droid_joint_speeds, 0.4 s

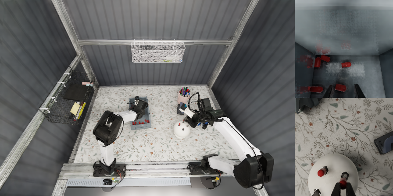R joints 10 67 56 -51 -19 -35, 263 -199 165, 37 40 -84, 76 -65 2, 8. L joints -30 109 62 -5 -25 -29, 433 136 50, 70 8 -71, 13 -99 1, 31. Camera -139 62 887, 64 0 -77, -2 -100 -1

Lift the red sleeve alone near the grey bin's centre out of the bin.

[0.00, 0.00, 0.00, 0.00, 0.00, 0.00, 0.96, 0.00, 0.00, 0.00, 0.00, 0.00, 0.00, 0.67]
